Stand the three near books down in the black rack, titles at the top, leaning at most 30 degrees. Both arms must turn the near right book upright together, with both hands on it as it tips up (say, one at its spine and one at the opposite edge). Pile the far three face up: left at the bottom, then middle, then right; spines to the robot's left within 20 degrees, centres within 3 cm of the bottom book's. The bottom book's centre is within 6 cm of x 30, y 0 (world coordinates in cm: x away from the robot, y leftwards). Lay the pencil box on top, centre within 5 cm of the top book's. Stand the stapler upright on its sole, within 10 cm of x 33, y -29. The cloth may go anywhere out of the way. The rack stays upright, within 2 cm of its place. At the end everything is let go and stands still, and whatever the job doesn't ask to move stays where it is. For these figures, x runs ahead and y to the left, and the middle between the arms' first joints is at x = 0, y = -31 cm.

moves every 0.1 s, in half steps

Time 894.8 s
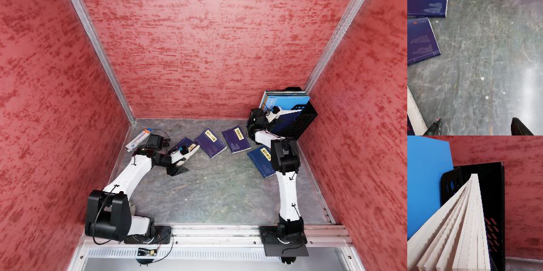C551 R617671416598499521521509403014 L483684348574565519526498403058

R500488491491490500490
R499504493491492500490
R501518494496496500490
R500532496
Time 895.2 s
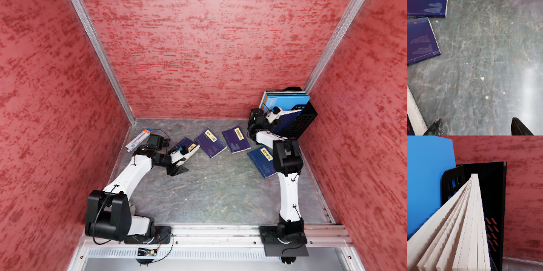C551 R617671416597499524524507403014 L483684348574565519526498403058

R500546496494498499490
R500560496492500498490
R501574498487500498490
R501576507486500498490
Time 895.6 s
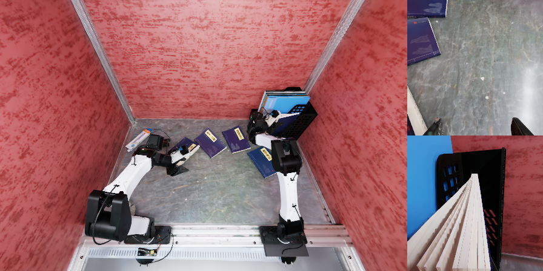C551 R617678415597500525525504403014 L483684348574565519526498403058

R500552513492500498490
R500530513498500499490
R499514515502502501490
R499504515
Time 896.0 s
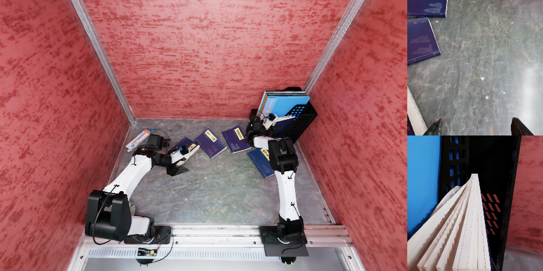C551 R617686417596501526526497404014 L483684348574565519526498403058

R498500514504502500490
R499506511
R498506508503502499490
R499506511
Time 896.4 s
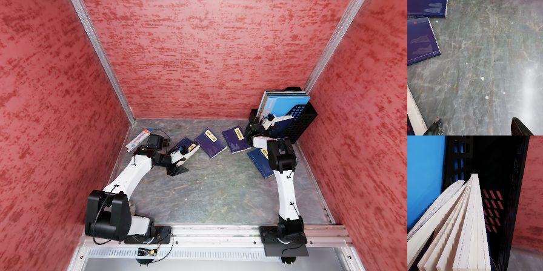C551 R617688418596500526526495404014 L483684348574565519526498403058

R499502511503502499490
R499496511
R498496508
R499492506506502501490
